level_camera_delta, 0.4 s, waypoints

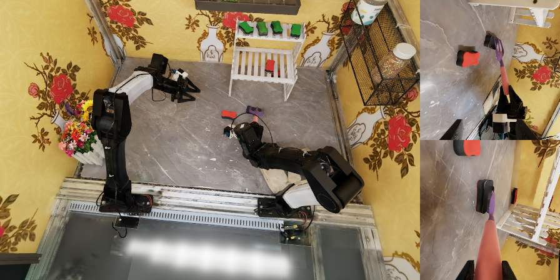R 176 799 480, 22 47 85, 6 -88 47, 23. L -73 749 610, 89 46 -2, 46 -88 11, 50. Camera 897, -1 89 46, 100 1 0

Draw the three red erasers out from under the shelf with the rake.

R474477464507500500487 L500500500500500500499
